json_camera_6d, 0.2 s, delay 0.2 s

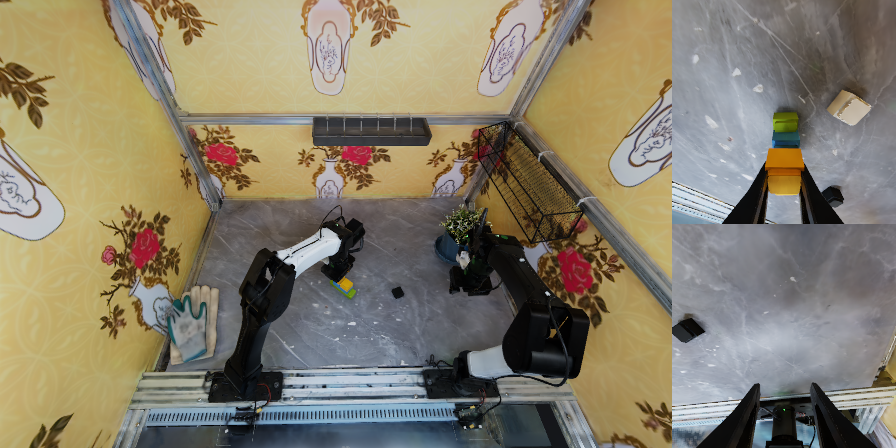R 389 211 828, -1 65 76, 99 11 -8, 53. L 9 181 910, 2 63 78, 64 -60 47, 29. Camera 885, 0 -64 -77
{"right": {"position": [0.389, 0.211, 0.828], "rotation": [0.136, -0.751, 0.647, 0.991, 0.109, -0.082], "gripper": 0.053}, "left": {"position": [0.009, 0.181, 0.910], "rotation": [-0.767, -0.491, 0.412, 0.641, -0.605, 0.472], "gripper": 0.029}}

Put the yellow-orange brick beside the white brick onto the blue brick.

{"right": {"position": [0.388, 0.210, 0.828], "rotation": [0.134, -0.750, 0.647, 0.991, 0.107, -0.082], "gripper": 0.054}, "left": {"position": [0.010, 0.184, 0.913], "rotation": [-0.765, -0.490, 0.417, 0.643, -0.601, 0.474], "gripper": 0.000}}
